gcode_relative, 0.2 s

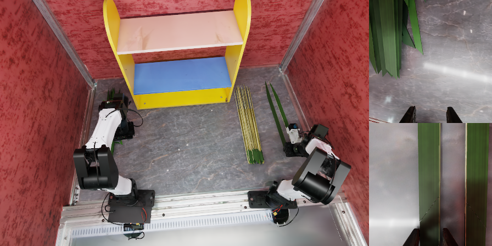R 230 -422 15, 35 3 -94, 9 -100 0, 20. L 239 349 110, -4 16 -99, 25 -95 -17, 30. Camera -150 47 968, 48 3 -88, 1 -100 -2

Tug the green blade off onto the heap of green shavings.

T1 G91 G1 X-0.3 Y-0.6 Z13.1 A-0.2 B-2.6 C0.2 S0.0
T2 G91 G1 X-4.6 Y-20.7 Z1.1 A-3.6 B-1.3 C1.7 S30.0
